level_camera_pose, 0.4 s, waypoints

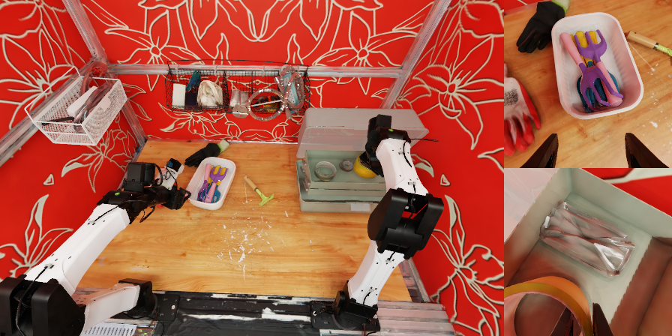R 456 604 509, 50 83 24, 47 -3 -88, 15. L -253 631 432, 32 72 61, 89 -1 -45, 60. Camera 794, 0 76 65, 100 1 0
R614651377550583524547497412015 L437658358532572561589499455060

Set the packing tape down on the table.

R614637368551582526547498412000
